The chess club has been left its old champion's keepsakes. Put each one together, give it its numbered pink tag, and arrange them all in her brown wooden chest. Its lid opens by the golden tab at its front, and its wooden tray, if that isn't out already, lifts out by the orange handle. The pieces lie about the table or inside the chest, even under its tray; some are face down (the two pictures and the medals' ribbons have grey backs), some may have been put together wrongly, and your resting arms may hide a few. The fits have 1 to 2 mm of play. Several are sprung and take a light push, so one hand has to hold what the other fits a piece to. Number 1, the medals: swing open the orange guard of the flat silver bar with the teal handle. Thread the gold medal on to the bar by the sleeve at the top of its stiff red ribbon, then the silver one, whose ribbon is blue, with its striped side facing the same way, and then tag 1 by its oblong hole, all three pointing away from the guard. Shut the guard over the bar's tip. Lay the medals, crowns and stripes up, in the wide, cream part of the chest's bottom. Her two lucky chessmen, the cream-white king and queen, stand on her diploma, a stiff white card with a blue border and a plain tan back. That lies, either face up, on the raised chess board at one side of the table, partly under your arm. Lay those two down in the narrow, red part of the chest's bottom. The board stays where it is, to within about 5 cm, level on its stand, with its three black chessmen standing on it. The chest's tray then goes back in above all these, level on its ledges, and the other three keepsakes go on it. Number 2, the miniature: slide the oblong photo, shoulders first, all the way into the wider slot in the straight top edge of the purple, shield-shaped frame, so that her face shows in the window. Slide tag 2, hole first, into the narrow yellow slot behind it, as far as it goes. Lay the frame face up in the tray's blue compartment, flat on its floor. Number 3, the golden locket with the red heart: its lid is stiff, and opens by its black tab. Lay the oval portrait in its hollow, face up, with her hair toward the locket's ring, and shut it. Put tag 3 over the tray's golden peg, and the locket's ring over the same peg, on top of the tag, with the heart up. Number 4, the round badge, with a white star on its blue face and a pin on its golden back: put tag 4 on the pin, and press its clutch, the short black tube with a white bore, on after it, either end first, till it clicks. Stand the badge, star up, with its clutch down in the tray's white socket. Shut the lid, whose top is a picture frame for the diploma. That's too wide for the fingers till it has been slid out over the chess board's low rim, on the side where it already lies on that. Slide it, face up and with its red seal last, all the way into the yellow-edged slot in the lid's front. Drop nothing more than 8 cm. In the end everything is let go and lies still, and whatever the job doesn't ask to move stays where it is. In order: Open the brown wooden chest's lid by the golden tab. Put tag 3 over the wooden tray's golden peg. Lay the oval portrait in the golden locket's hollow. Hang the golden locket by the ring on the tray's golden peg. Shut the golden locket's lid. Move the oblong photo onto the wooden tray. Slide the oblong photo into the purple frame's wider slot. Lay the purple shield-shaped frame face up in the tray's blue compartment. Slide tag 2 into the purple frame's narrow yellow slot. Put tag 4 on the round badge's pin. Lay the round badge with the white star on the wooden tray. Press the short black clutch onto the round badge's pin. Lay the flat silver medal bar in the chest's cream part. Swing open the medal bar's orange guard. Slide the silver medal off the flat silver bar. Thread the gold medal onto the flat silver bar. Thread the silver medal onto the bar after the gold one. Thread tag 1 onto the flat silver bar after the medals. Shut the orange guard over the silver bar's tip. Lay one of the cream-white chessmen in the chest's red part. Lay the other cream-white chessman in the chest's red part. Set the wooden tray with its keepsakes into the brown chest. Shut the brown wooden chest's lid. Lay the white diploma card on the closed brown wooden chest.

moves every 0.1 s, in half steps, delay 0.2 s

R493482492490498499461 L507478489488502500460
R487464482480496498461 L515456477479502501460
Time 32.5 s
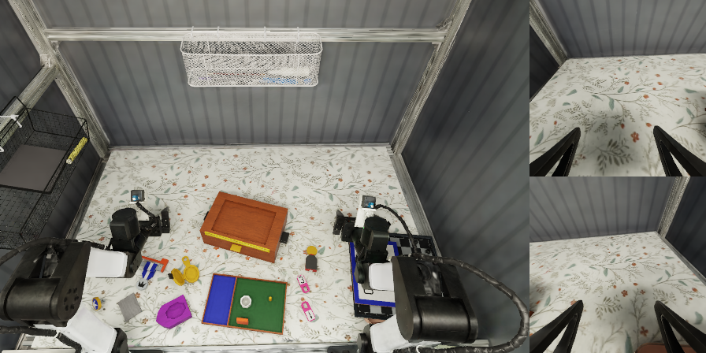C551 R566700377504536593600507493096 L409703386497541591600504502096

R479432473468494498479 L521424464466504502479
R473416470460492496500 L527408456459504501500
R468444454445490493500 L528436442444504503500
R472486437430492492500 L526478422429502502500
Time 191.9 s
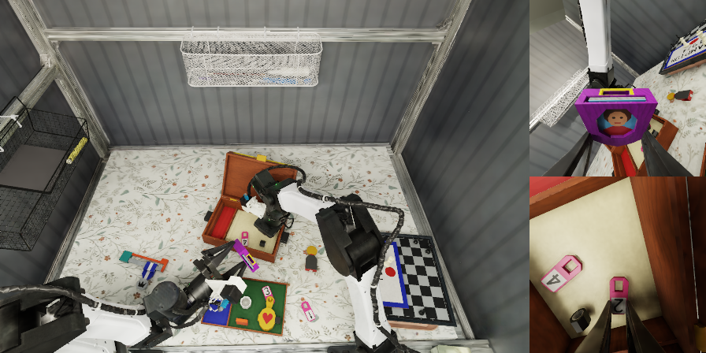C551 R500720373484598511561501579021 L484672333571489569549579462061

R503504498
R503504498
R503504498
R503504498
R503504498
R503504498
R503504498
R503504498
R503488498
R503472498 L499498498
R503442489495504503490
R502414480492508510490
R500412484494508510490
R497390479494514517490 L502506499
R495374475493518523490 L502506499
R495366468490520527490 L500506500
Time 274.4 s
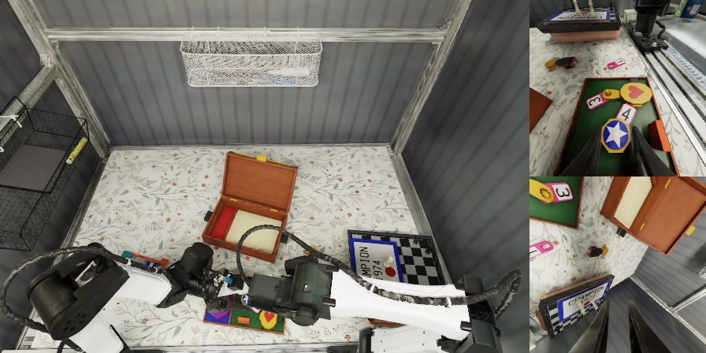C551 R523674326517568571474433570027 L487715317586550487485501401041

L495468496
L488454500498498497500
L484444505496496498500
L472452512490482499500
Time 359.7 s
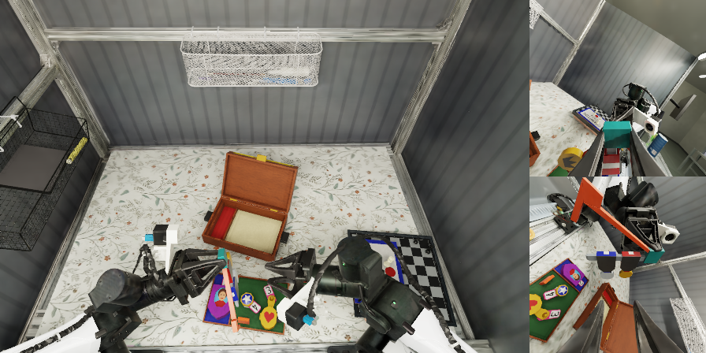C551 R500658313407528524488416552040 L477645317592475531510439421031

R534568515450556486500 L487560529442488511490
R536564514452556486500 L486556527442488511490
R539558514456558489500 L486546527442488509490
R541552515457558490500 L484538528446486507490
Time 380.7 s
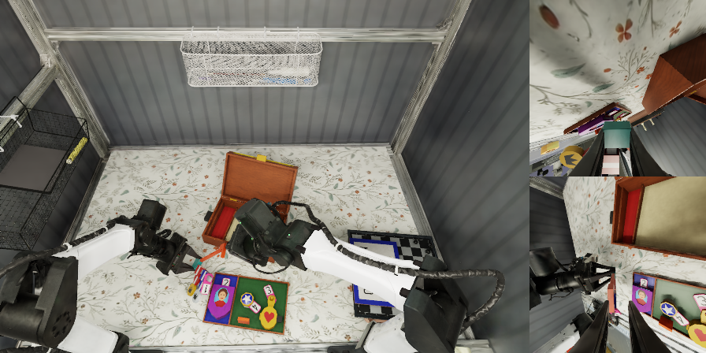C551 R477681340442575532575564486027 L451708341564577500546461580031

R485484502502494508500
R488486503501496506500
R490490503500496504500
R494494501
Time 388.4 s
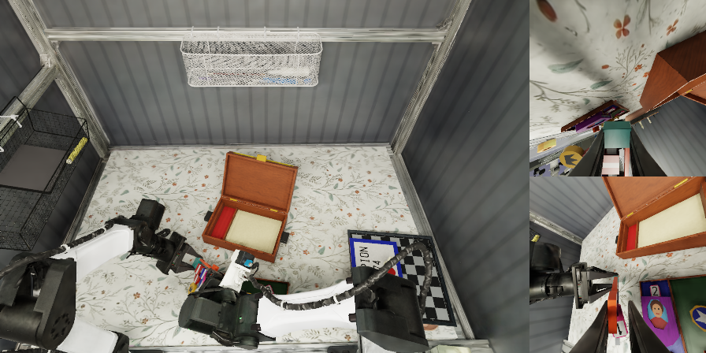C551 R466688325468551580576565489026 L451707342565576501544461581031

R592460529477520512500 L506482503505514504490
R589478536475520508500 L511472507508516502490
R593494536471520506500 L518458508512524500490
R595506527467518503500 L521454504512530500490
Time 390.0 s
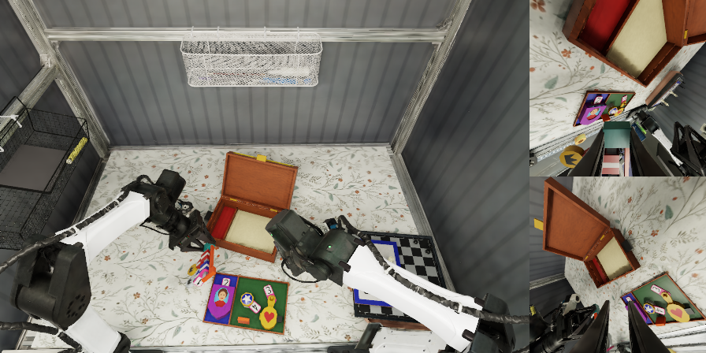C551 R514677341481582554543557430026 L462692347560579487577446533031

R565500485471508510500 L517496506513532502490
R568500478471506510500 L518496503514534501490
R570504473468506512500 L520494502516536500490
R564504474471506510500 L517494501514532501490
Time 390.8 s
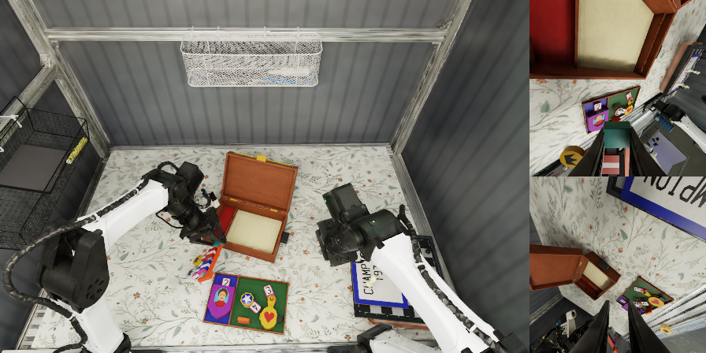C551 R537679339479592532522537410026 L469691349554582480583444496031

R560510455469504514500 L517496501515534502490
R556512457470504513500 L515496502513532502490
R558516452469504514500 L517498501514534501490
R557516448468502517500 L516498504515534502490
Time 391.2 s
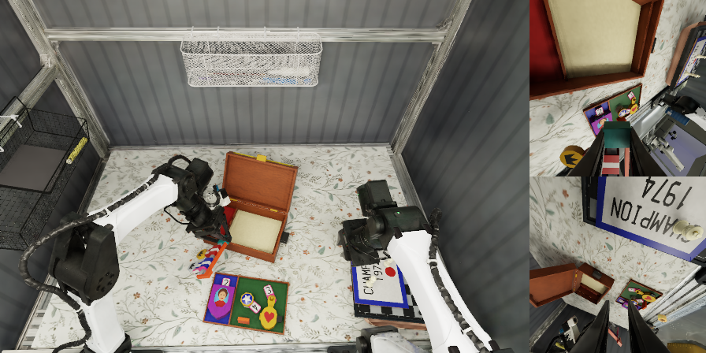C551 R550681336477595522511525404026 L473691350550583477581445478031

R555512451470504516500 L514498504513532502490
R554514450470502516500 L516496504514534504490
R553514445468502517500 L516498504514536504490
R550512447471504517500 L515500502514532504490
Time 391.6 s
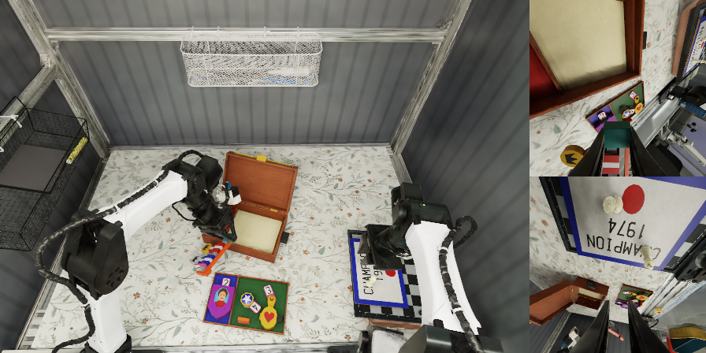C551 R561684331473596511502512401026 L476691352546585476576448461031

R526506457478498513500 L517500501515538502490
R502500468487494510500 L519498505518542503490
R490494476492492507500 L524498509520546502490
R489496478494496506500 L524498509521548504490
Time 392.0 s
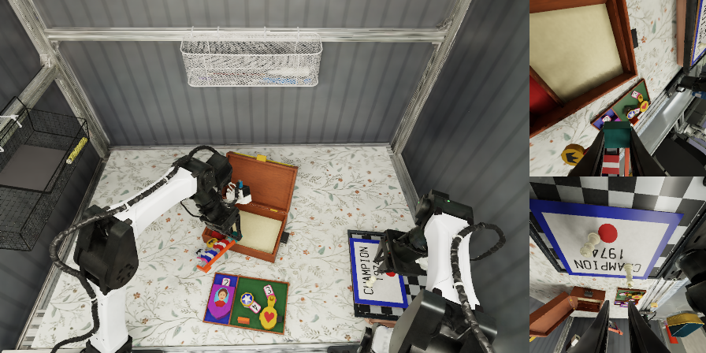C551 R569686328469595503498503400026 L480691353541588475567452443031

R491496480494496506500 L522500506521550504490
R491496480494498506500 L520500507521550504490
R491496485494498506500 L520500507521552504490
R493496488 L520500507522552506490
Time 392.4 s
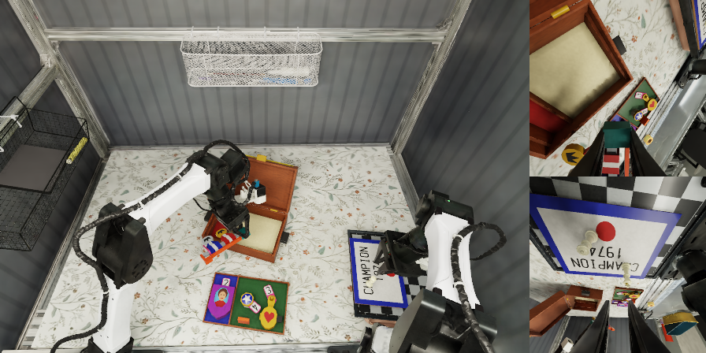C551 R568686326468595502500502400026 L485691355536590476550460423031

R496498493 L518502508522552506490
L518502508522552506490
L518508508522550506490
L519514509522550506490
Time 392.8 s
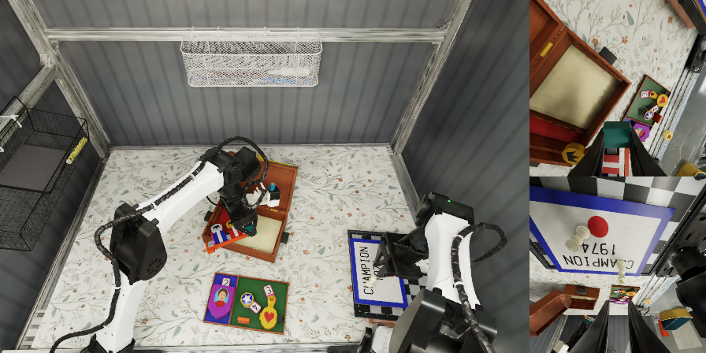C551 R567685325466594499501500400026 L490691357529593479528471409031

L519528509522550506490
L522538513524552505490
L521546516524550505490
L523546519524544502490
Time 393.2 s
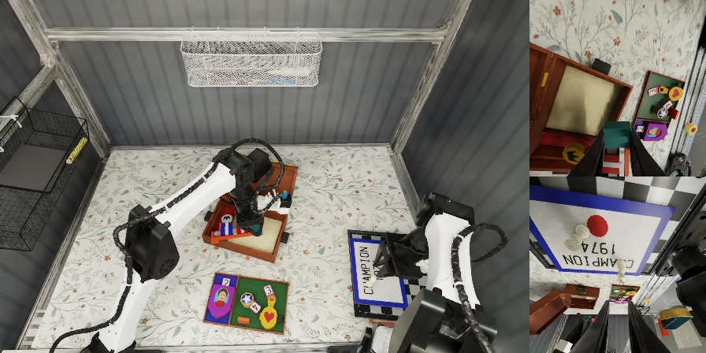C551 R567685325466594500501500400026 L494694358523596482504480402031

L521540520521536499490
L518536519518530499490
L514534515514524501490
L510534513511520503490
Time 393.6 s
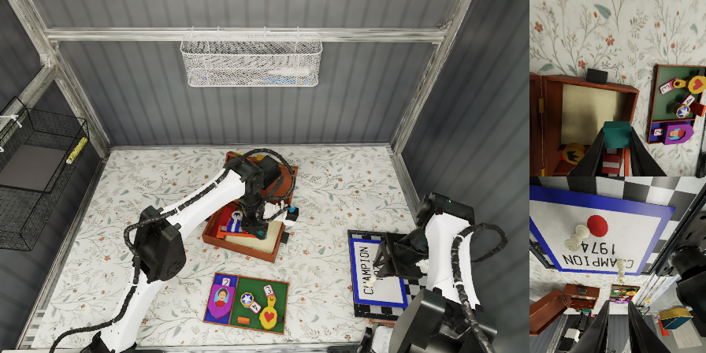C551 R567685325466594500500500400026 L497700359520597487484490402031

L508532509509516504490
L509530507508514502490
L507528508508512502490
L507528508508512502490
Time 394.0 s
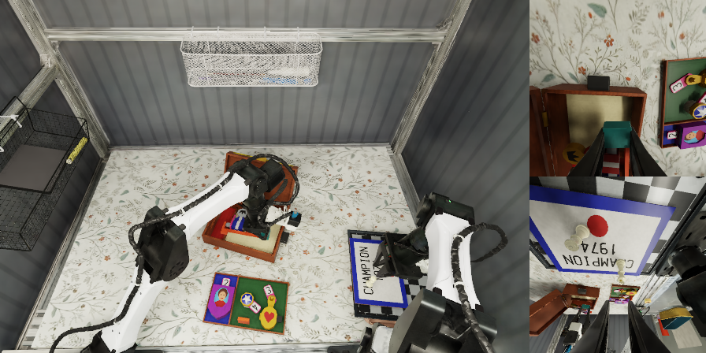C551 R567685325466594500500500400026 L499703360519598489475494403031

L507522508505510501490
L503520505504506502490
L502516503
L501512502
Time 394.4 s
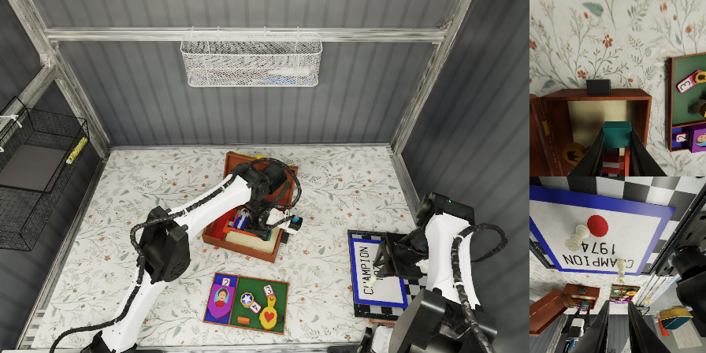C551 R567685325466594500500500400026 L500706361518598491470497405031

L501510502
L501508502
L500508500
L498508501
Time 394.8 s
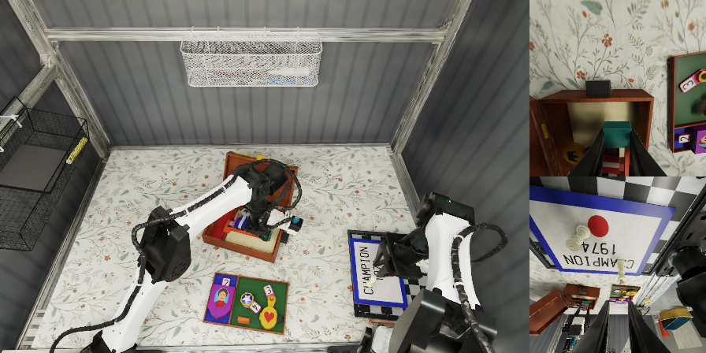C551 R567685325466594500500500400026 L500706361518598492469497405031

L497506499
L498504501
hold
hold
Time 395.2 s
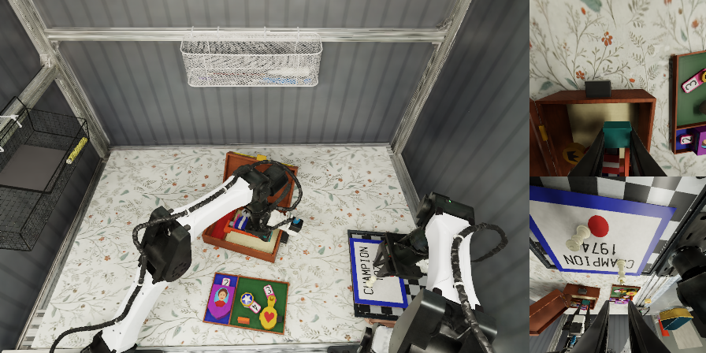C551 R567685325466594500500500400026 L500707361517598492469497405031

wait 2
L505506497505498504490
L509516495510498508490
L509528495508498509490
L507536496506498506490
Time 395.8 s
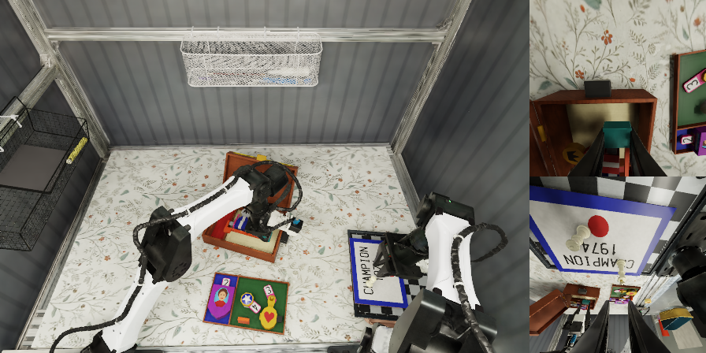C551 R567685325466594500500500400026 L500708361516599493469498405031

L502538503
L500536507
L501524509
L503518510
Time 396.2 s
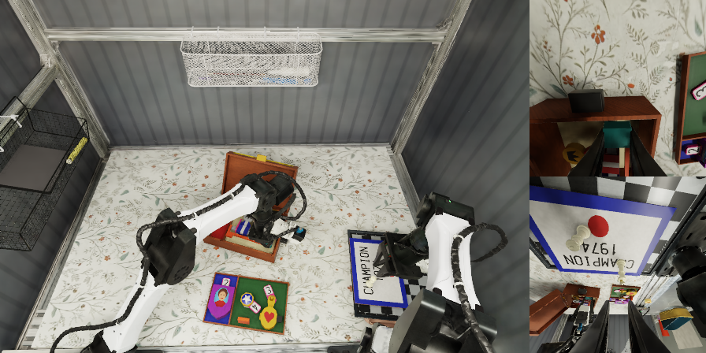C551 R567685325466594500500500400026 L501714359512599494468498405031

L502518508
L501518506
L499520505
L498522504
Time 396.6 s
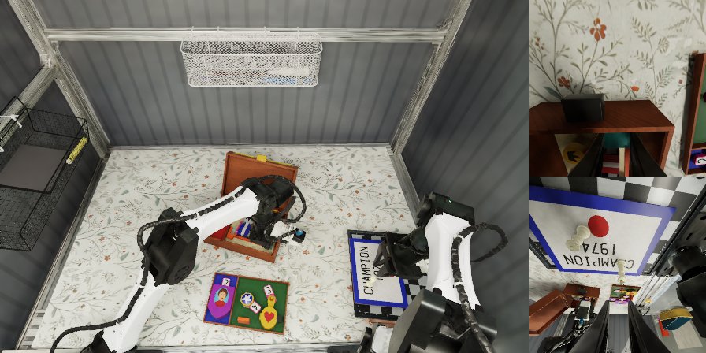C551 R567685325466594500500500400026 L501717360513599495468500405031

L498518504
L499512503
L500506504
L499502503
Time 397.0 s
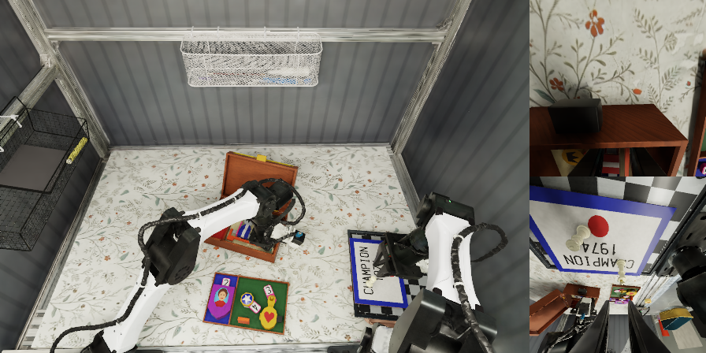C551 R567685325466594500500500400026 L501719360513599495468500405031

L498502504
L497502502
L497502502
hold
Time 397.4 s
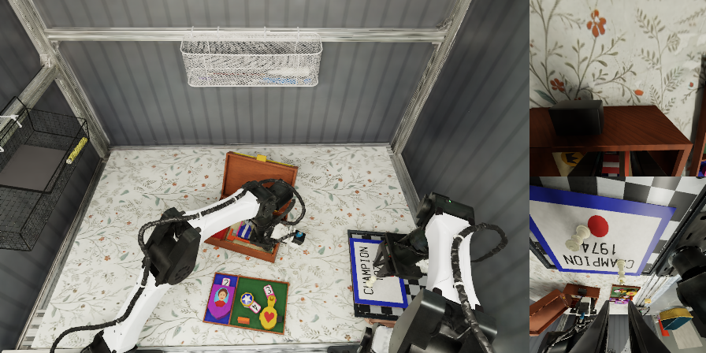C551 R567685325466594500500500400026 L501719360513599496469500405031

hold
hold
hold
hold
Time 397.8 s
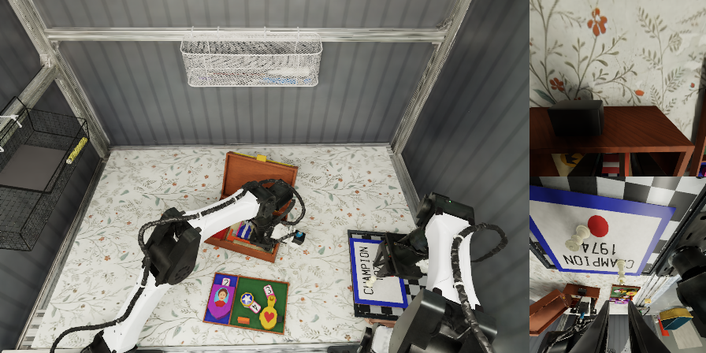C551 R567685325466594500500500400026 L501720360513599496469500405031

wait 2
R501514497500500500506 L500500500500500500514
R501528495500500500506 L500500500500500500508
R501536495 L500488500500500500507
R504534500 L500474500
R505528504 L497456499
R504526507 L496438500
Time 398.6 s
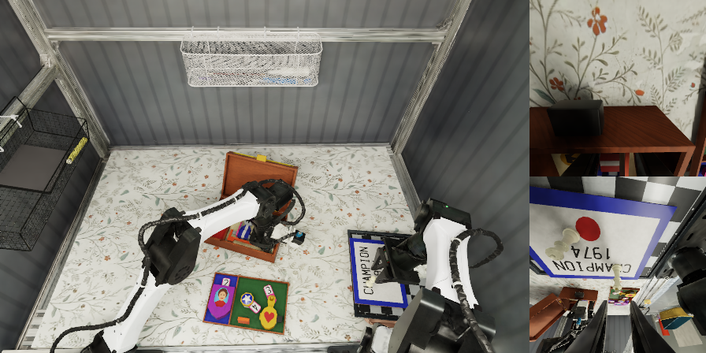C551 R567690323465594498499498400032 L501720360512599495469499405040

R504522507505498497500 L478420502
R504518507 L459408501501498497500
R504516507 L444394500501496495500
R504510507 L455402503503498494500
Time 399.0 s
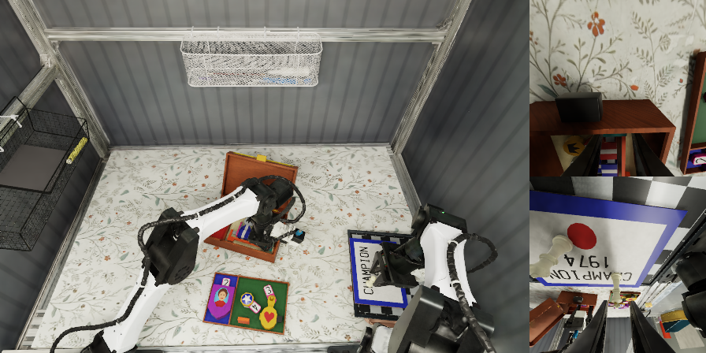C551 R567694323465594499499499400032 L499715359511599494470497405040

R503506505 L452406494503500494500
R503502505 L450416486501502495500
L437414479499502494500
L451424487500502493500
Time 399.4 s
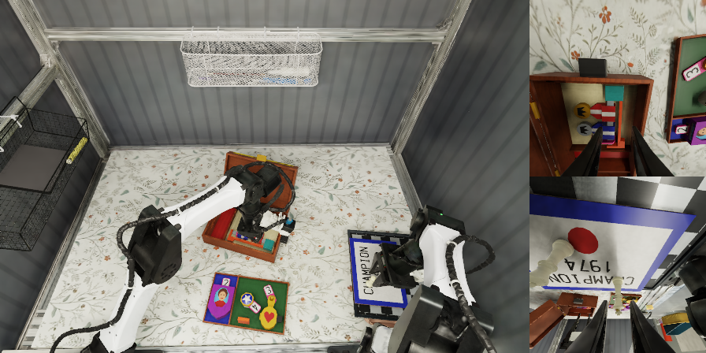C551 R567695324466594500499500400032 L491704360512599495474499404040

L449422481502500492500
L446428472499500491500
L437426461498500492500
L453434472499502491500
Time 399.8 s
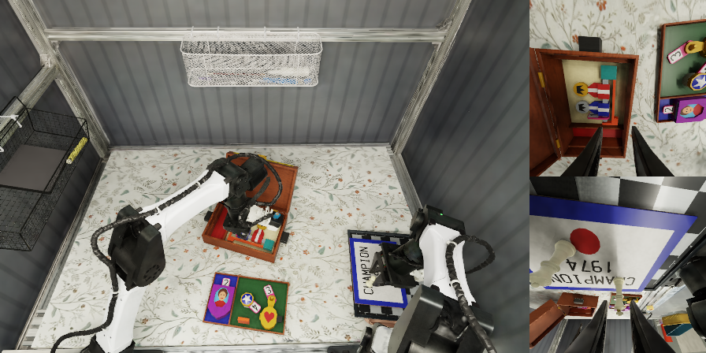C551 R567695324466594501499500400032 L482696358512599496476499403040

L451440464501502490500
L448452452499502491500
L437454440499502491500
L458454460503502489500
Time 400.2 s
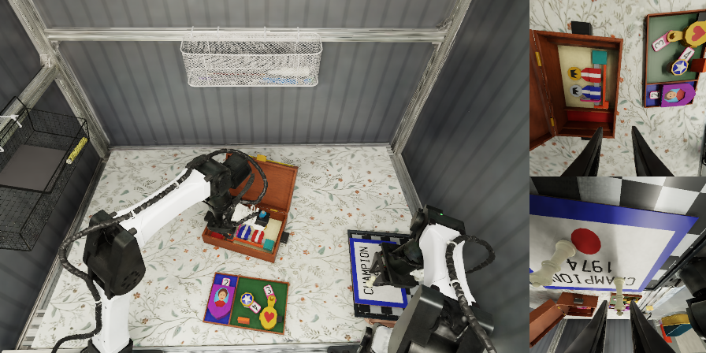C551 R568695324466594501500501400032 L473691353512599495478497403040

L461460458505502488500
L461474449502500487500
L449482433498500489500
L465476453503500489500
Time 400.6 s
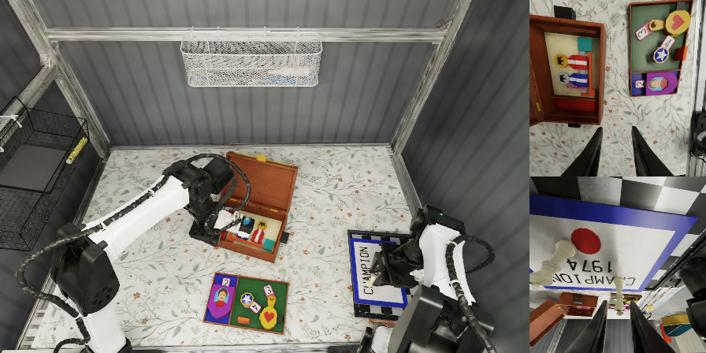C551 R568695324466594501500501400032 L464687346513599495480498402040

L471478455505502488500
L468490447505502488500
L458500432501500490500
L470492450503500489500
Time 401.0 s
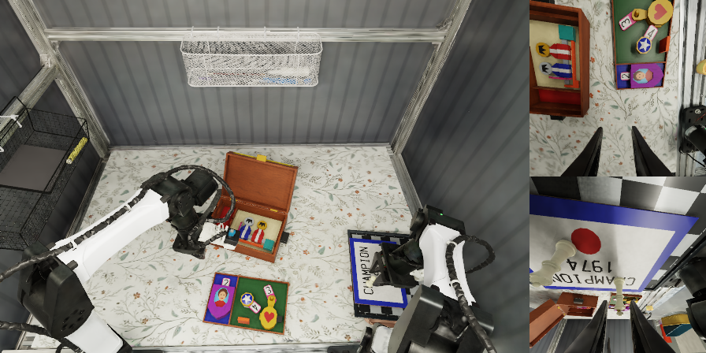C551 R568695324466594501500501400032 L456687337514599495481498402040

L475492454505500488500
L472500449503500489500
L464508435499500491500
L475498450501500490500
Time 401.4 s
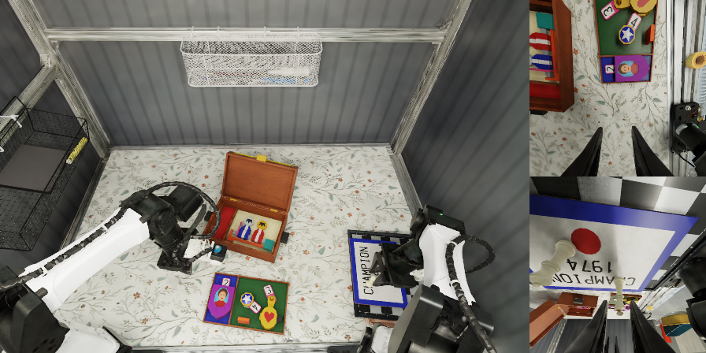C551 R568695324466594500500500400032 L450688328516599495482498402040

L482498457501500490500
L485500463499500491500
L484504461499500491500
L488500468499500491500
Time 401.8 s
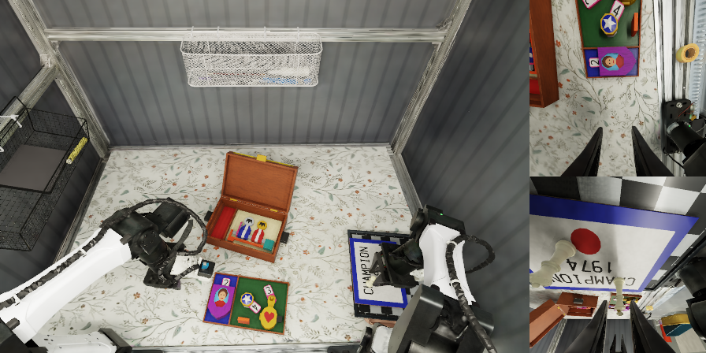C551 R568695324466594500500500400032 L444690320517599496483499402040

L491498473499500491500
L496498477498500492500
L496498477499500494500
L496498477499500494500
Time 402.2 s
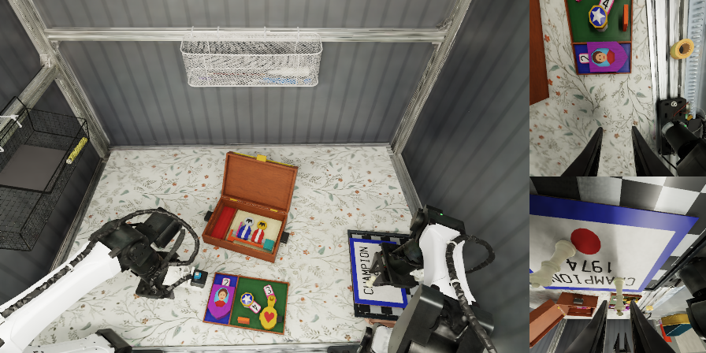C551 R568695324466594500500500400032 L442691316518598497483500401040

L496496477499500494500
L496496477499500494500
L498496480497500495500
L500496484497500495500
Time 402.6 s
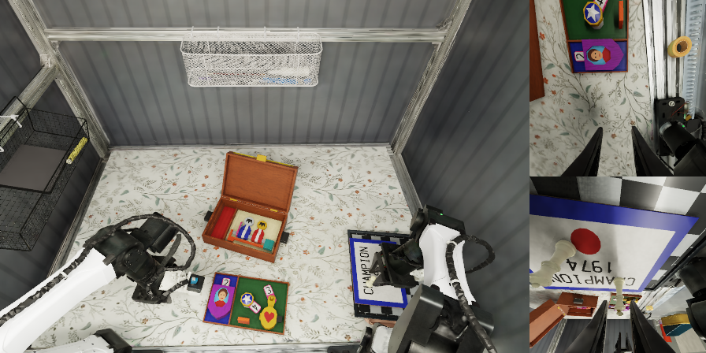C551 R568695324466594500500500400032 L440692314518598498484501401040

L502496487497500495500
L503494489497500495500
L504494491497500495500
L504492491497500495500
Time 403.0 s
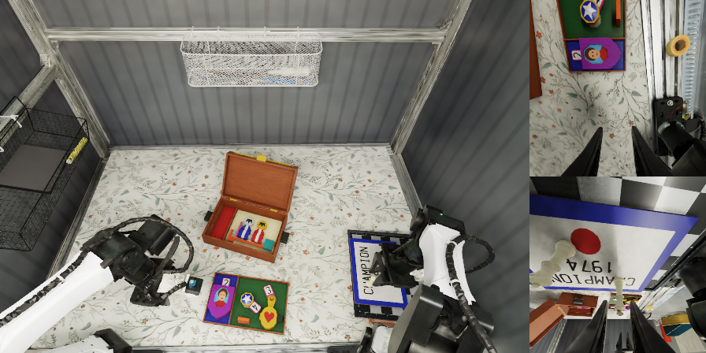C551 R568695324466594500500500400032 L440692313518598497484500401040

L505494492
L504494495
L503496498
hold
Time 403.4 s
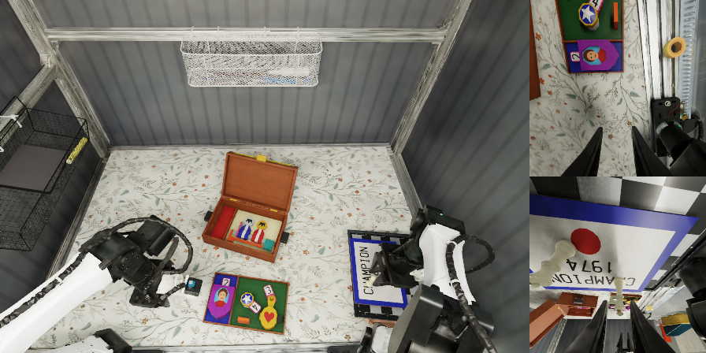C551 R568695324466594500500500400032 L440691312520598496484499401040

hold
hold
hold
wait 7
R500500500500500500495
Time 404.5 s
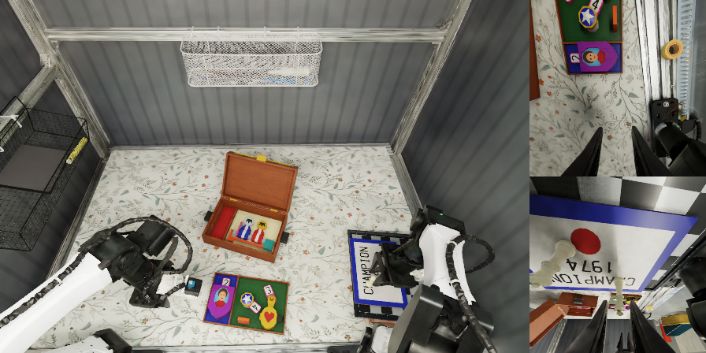C551 R568695324466594500500500400032 L440691312521598496484499401040

R500500500500500500495
R500500500500500500495
R500500500500500500495
R500500500500500500495
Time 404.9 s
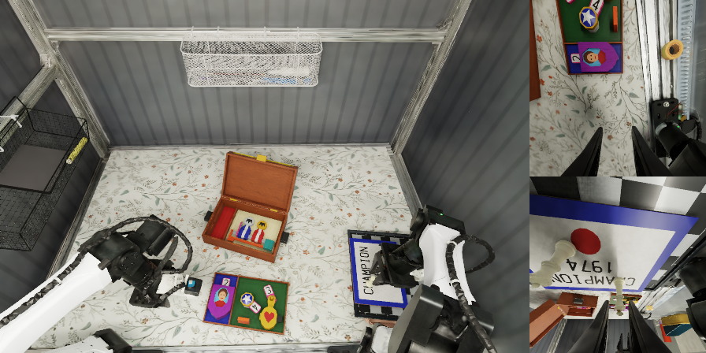C551 R568695324466594500500500400027 L440691312521598496484499401040

R500500500500500500495
R500500500500500500495
R500500500500500500495
R500500500500500500495
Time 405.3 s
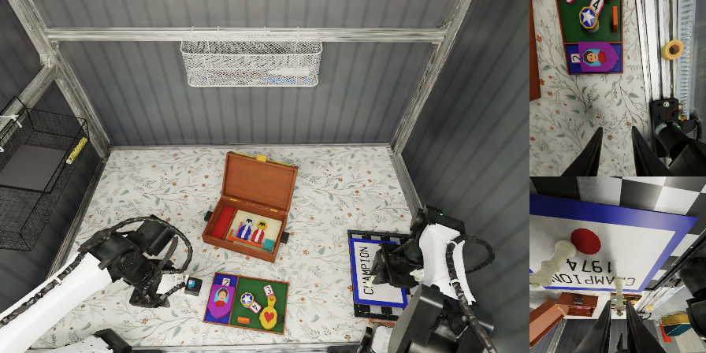C551 R568695324466594500500500400019 L440691312521598496484499401040

R500500500500500500495
R500500500500500500495
R500500500500500500495
R500500500500500500495
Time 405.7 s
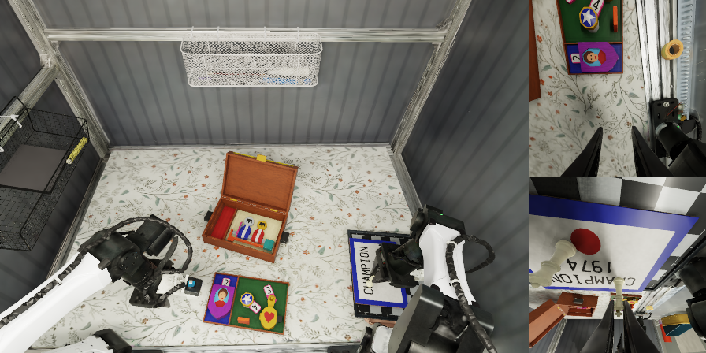C551 R568695324466594500500500400013 L440691312521598496484499401040

R500500500500500500495
R500500500500500500495
R500500500500500500508
hold
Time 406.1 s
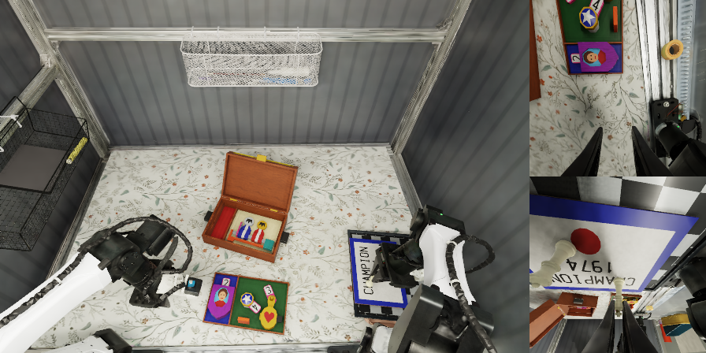C551 R568695324466594500500500400012 L440691312521598496484499401040

hold
hold
R500484500
R500468500
R485454509502494496500
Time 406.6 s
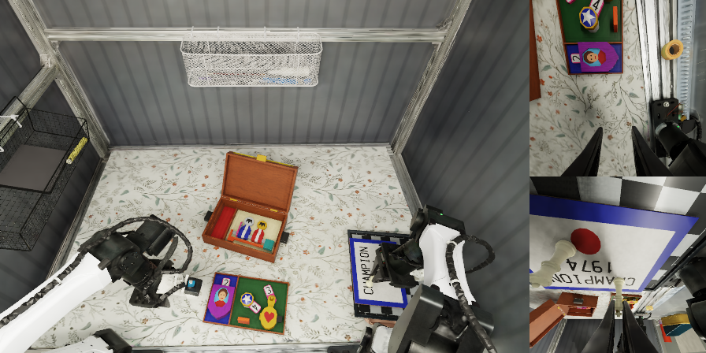C551 R567695324466594500500500400013 L440691312521598496484499401040

R469446518508488493500
R444458526510480489500
R433470533514478485500
R440480533514482485500
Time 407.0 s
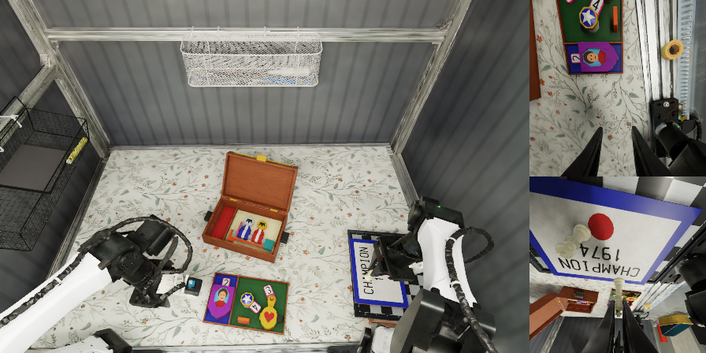C551 R563689327468595501508503400013 L440691312521598496484499401040

R444484543518486483500
R444484554523486480500
R448484557524486481500
R446486562525486480500
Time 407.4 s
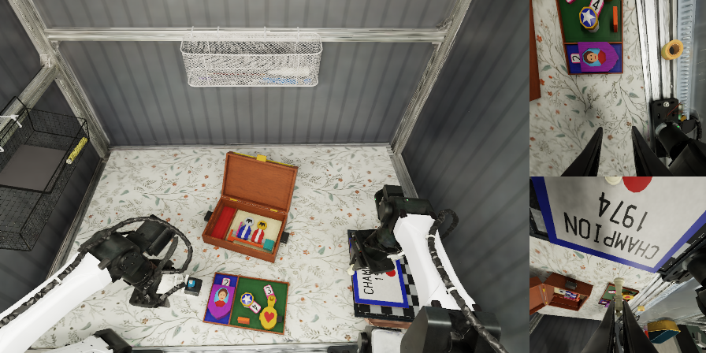C551 R551688330475597500525506404013 L440691312521598496484499401040

R445490565525486480500
R448492561524486481500
R444490566527484482500
R441488570528484481500
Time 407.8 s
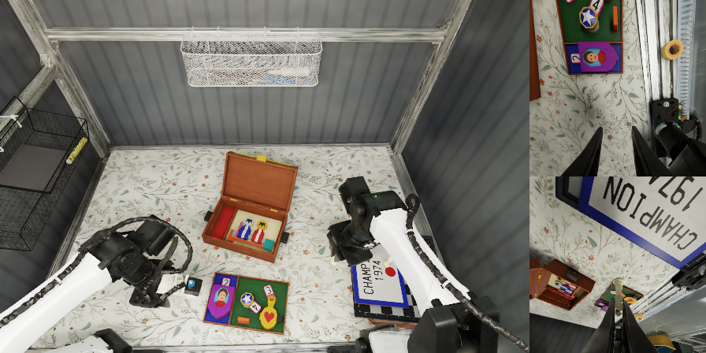C551 R540687336483598504540511409013 L440691312521598496484499401040

R444488566527484482500
R441490570529482483500
R441490570529482483500
R444490566529482483500
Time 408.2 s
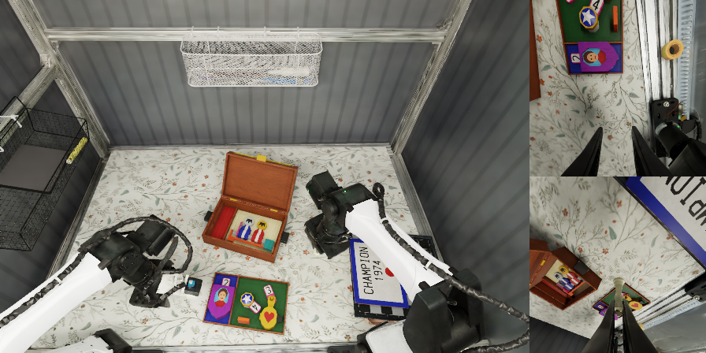C551 R531688343490599510553514416013 L440691312520598496484499401040

R439490569530480484500
R435492571532478483500
R438490567530480484500
R434492569530476484500
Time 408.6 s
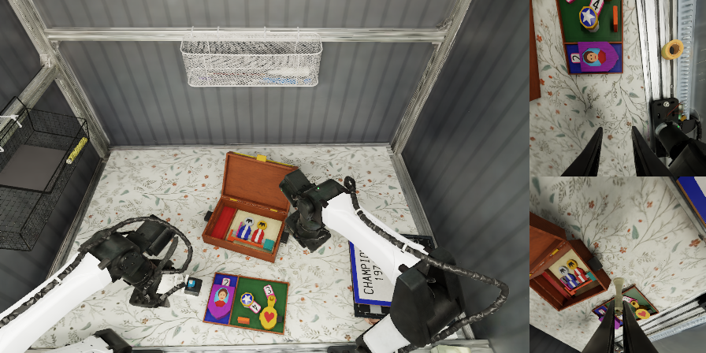C551 R520689349497598517564516425013 L440691312520598496484499401040

R432492570532474483500
R438492567530474484500
R433496568530472484500
R431496569532472483500
